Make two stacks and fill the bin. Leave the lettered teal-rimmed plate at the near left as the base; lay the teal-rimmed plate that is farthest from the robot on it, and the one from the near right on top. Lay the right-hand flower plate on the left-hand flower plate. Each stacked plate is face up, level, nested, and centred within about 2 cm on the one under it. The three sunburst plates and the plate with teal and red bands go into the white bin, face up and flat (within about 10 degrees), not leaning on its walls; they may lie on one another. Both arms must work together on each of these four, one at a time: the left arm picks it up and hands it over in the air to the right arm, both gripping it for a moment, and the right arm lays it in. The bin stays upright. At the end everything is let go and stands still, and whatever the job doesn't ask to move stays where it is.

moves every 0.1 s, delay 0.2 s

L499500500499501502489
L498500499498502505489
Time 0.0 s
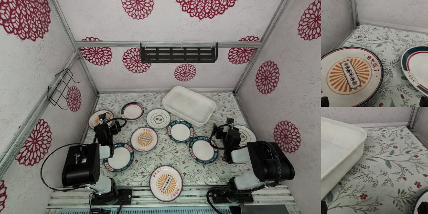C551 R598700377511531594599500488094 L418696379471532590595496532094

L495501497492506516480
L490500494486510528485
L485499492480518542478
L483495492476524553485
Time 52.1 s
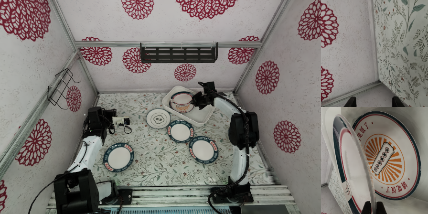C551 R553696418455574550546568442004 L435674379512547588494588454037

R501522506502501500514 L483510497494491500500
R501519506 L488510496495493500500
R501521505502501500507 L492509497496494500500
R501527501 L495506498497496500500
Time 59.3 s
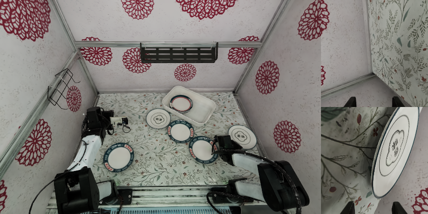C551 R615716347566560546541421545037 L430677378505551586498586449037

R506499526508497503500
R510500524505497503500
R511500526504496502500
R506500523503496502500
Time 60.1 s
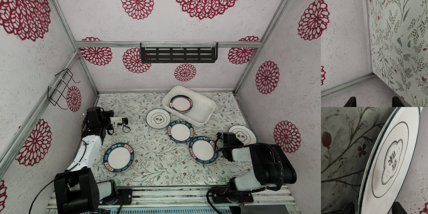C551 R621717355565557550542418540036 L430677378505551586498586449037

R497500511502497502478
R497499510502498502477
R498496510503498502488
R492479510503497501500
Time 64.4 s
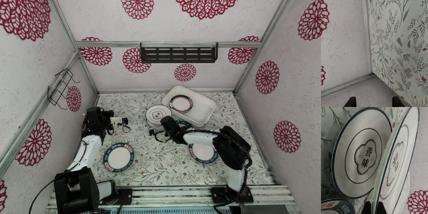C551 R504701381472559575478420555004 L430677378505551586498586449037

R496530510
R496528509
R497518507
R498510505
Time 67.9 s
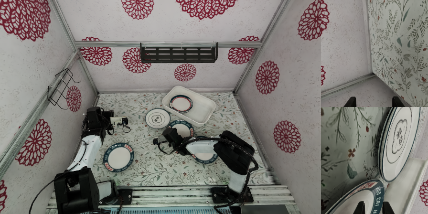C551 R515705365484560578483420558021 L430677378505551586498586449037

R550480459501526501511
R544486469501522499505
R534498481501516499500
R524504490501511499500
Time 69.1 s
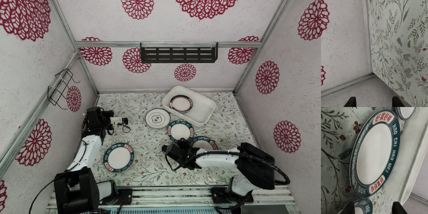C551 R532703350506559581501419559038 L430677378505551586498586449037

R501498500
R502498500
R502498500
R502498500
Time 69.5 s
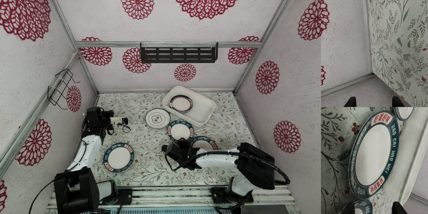C551 R532703350507558581501419558038 L430677378505551586498586449037

hold
hold
hold
hold
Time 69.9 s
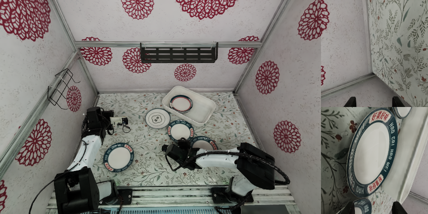C551 R532703350507557582502418557038 L430677378505551586498586449037

R499508501
R497515502
R495528505
R493538507
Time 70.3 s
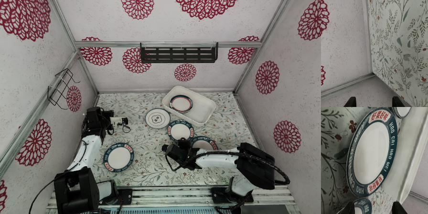C551 R533704350507557582502418557038 L430677378505551586498586449037

R493531508
R492520507
R492506514501500504500
R494502520501500503500
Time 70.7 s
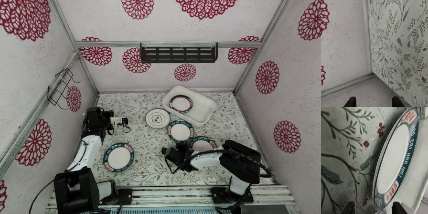C551 R532715351509558581500419558038 L430677378505551586498586449037

R497503525
R495502526
R491500520499496502500
R489500514499495502500
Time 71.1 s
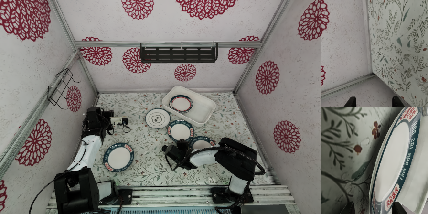C551 R534716357511556582503418557038 L430677378505551586498586449037

R488500508499495502500
R488501505499496501500
R490501504498497501484
R491501504498497501484
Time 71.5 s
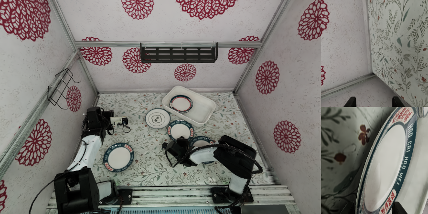C551 R533716359510556582503417556038 L430677378505551586498586449037

R491500504498497502469
R492500504499498501477
R492495502499498501492
R494492499
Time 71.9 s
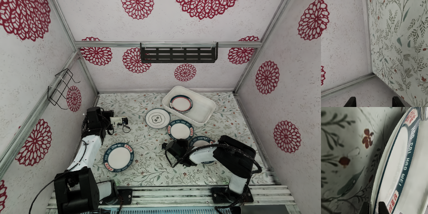C551 R532717360508557582502418557004 L430677378505551586498586449037

R492485489
R490478480
R491469479
R493461483502501503497
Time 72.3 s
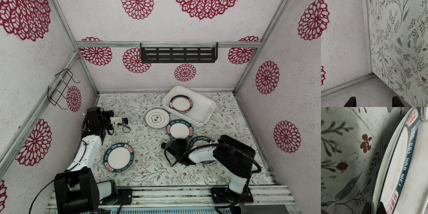C551 R531716358509559580500419559004 L430677378505551586498586449037

R493448491503500504497
R491439494504497503497
R472440488504485503497
R455448481503474502497
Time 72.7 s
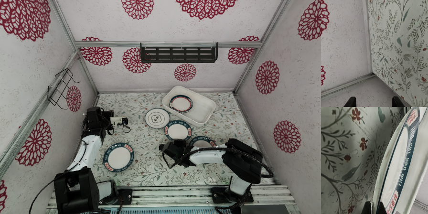C551 R527705354506560580499420560004 L430677378505551586498586449037

R436467472502461500497
R422479469501453500497
R412482468502448503497
R405481467503446505497
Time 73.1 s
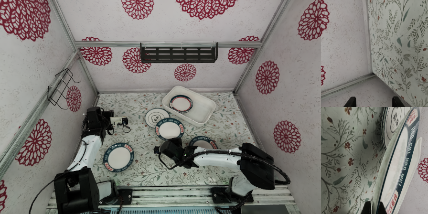C551 R513697347482561577479421558004 L430677378505551586498586449037

R400481466503444507497
R397481464503443508497
R404481464503445509497
R411480463503449509497
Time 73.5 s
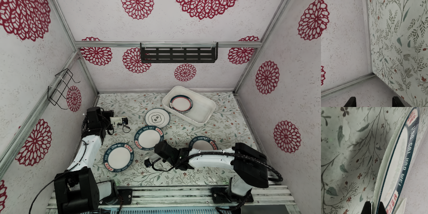C551 R488698338448565555452424544004 L430677378505551586498586449037

R430486469503459509497
R446492475502468509497
R465495482502479508497
R476495487502486507497
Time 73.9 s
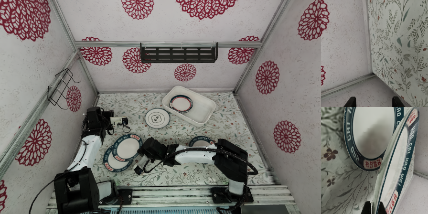C551 R467700330429564529440423523004 L430677378505551586498586449037

R482487492502492508497
R484480495502494509497
R484477496502496510497
R485478497502496510497
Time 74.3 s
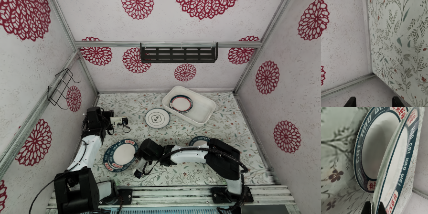C551 R465705328428566522437425518004 L430677378505551586498586449037

R486479497502497509497
R486479497501497509497
R488482497501497507497
R491485497501498506497
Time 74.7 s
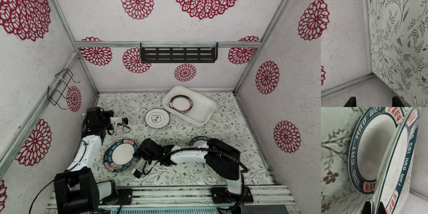C551 R463703328425563522439422517004 L430677378505551586498586449037

R495491498501499503497
R499496498
R500498498
hold
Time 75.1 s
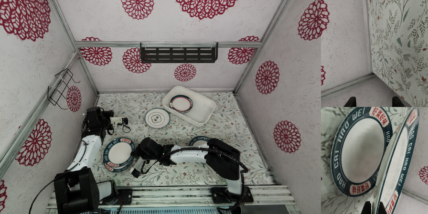C551 R461700328422559521443419515004 L430677378505551586498586449037

hold
hold
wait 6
R500503501
R498506501
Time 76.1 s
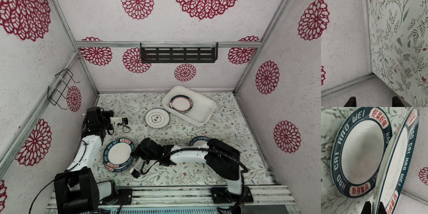C551 R461700327422559520443420515004 L430677378505551586498586449037

R492518500
R487530500
R485539500
R488544501
R493536502
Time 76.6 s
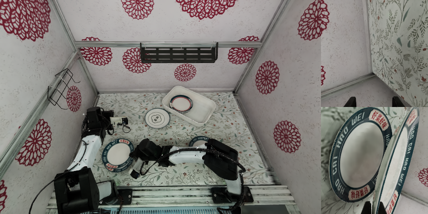C551 R458704326422559520443419514004 L430677378505551586498586449037

R495524503
R496513503500501503514
R497510503
R499512502499501501507
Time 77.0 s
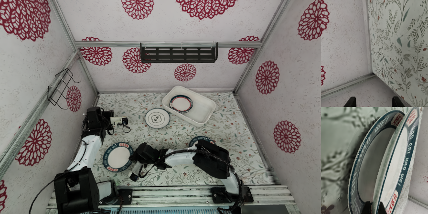C551 R456710326422559520442420514006 L430677378505551586498586449037

R502517500
R504519500498501497500
R504520500498501497500
R504519500498501497500
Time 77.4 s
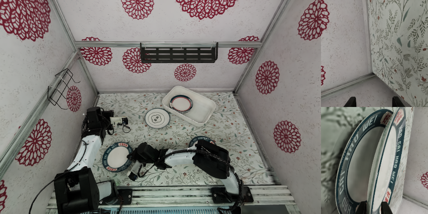C551 R455709327420556521445417513014 L430677378505551586498586449037

R504517500498501497500
R504511500
R504506500
R504504500
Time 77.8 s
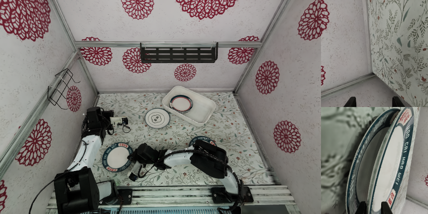C551 R455713327421558521444419514014 L430677378505551586498586449037

R503503500
R502502500
hold
hold
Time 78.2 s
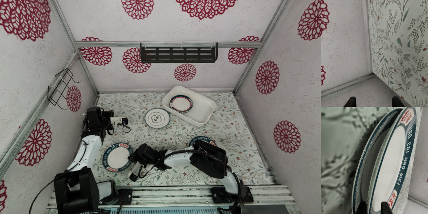C551 R456713327422558520443419515014 L430677378505551586498586449037

R505498499
R508495498
R516487496
R522476494
R525472494500502500500
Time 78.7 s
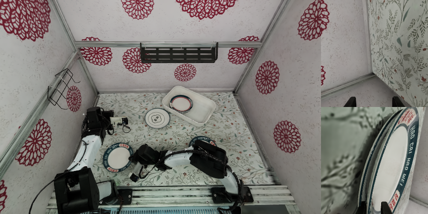C551 R457714326422559520443419515013 L430677378505551586498586449037

R519468496500503501500
R527463498500513501500
R540462498500521499500
R559467498500533498509
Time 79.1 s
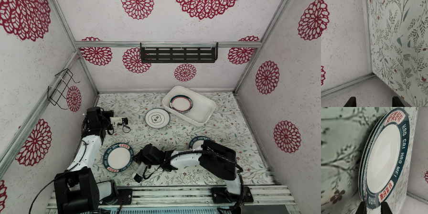C551 R464706325421558523445418516013 L430677378505551586498586449037

R569470498500541499509
R578483501500547498517
R585494506499552497512
R589500509500554497511
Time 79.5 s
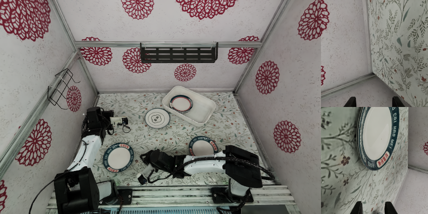C551 R481696321432557546453418532027 L430677378505551586498586449037

R593501509500556497505
R596500507502556497500
R599499506502556497500
R600494504504555497500
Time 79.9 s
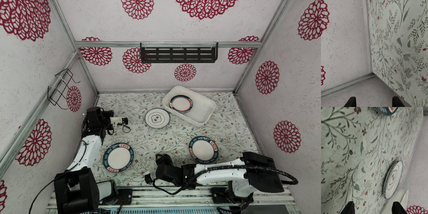C551 R503697322463560571473420553038 L430677378505551586498586449037

R599488502505555498500
R598489500505553496500
R598491498505551494500
R587495498505543493500
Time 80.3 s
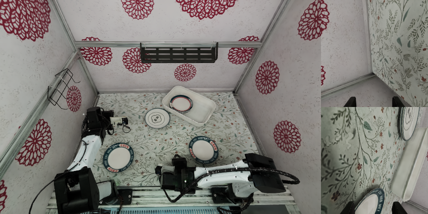C551 R527697322503561579505421561038 L430677378505551586498586449037

R574499498504536494500
R555506500503525494500
R542512500501517492500
R528509499500509492500
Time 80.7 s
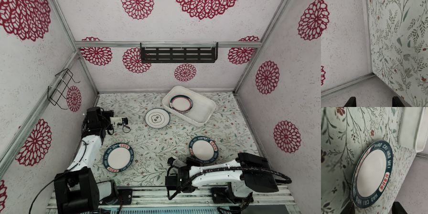C551 R546699322532559574528419552038 L430677378505551586498586449037

R519504500500505493500
R514499500500502494500
R513496500500501493500
R513495500500501493500
